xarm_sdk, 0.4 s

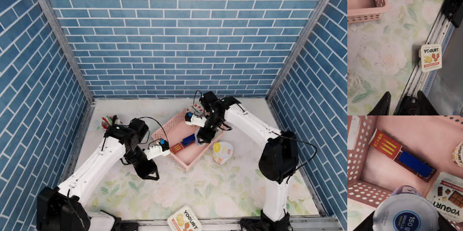R 372 -81 140, 10 22 -97, 91 -42 0, 71. L 169 137 182, -19 -47 -86, -81 -42 42, 39. Camera -115 77 874, 64 -2 -77, -2 -100 1
right.set_servo_cartesian([371.7, -80.5, 140.3, -179.8, -14.2, 65.3])
right.set_gripper_position(653)
left.set_servo_cartesian([169.5, 136.7, 181.9, 154.2, -17.5, -54.0])
left.set_gripper_position(358)

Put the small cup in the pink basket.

right.set_servo_cartesian([377.5, -79.9, 95.6, -180.5, -14.7, 64.8])
right.set_gripper_position(542)
left.set_servo_cartesian([169.4, 136.7, 182.1, 154.2, -17.5, -54.1])
left.set_gripper_position(360)
